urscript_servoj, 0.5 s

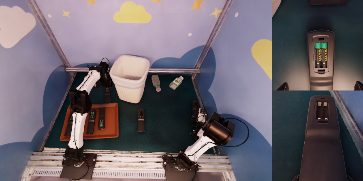R joints -41 107 19 55 -28 -17, 311 -483 12, 85 -14 -50, -17 -99 -1, 48. L joints -9 142 136 -71 -5 -20, 527 232 91, 23 5 -97, 18 -98 -1, 75. Camera -123 -55 895, 61 3 -79, 4 -100 -1
servoj([-0.7201, 1.8733, 0.3398, 0.9561, -0.4815, -0.3043]) # right
rq_move(123) # right
servoj([-0.1497, 2.4762, 2.3660, -1.2387, -0.0843, -0.3415]) # left
rq_move(50) # left

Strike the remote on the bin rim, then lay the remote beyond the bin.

servoj([-0.7157, 1.8117, 0.3431, 0.8970, -0.4825, -0.3026]) # right
rq_move(87) # right
servoj([-0.1452, 2.5542, 2.3675, -1.1614, -0.0847, -0.3400]) # left
rq_move(49) # left
